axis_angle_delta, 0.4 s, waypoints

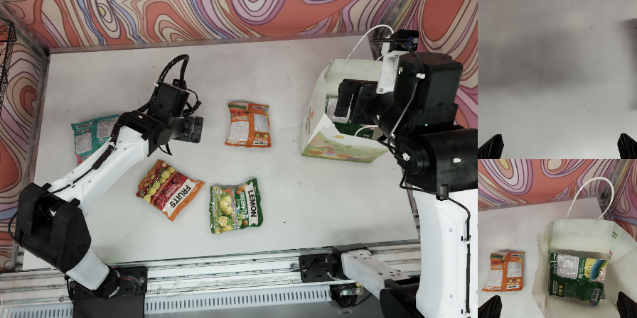R 317 -302 385, 76 -6 -65, -12 -99 -4, 93. L 402 94 107, 47 -10 -88, -25 -97 -2, 93. Camera 31 -43 890, 31 -2 -95, -7 -100 0

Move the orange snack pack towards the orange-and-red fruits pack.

right position: -3.6 3.4 -1.2; rotation: 0.33 0.35 -0.88 2.8; gripper: 9.4
left position: 0.8 -3.3 -0.1; rotation: -0.18 -0.17 -0.97 12.6; gripper: 9.4
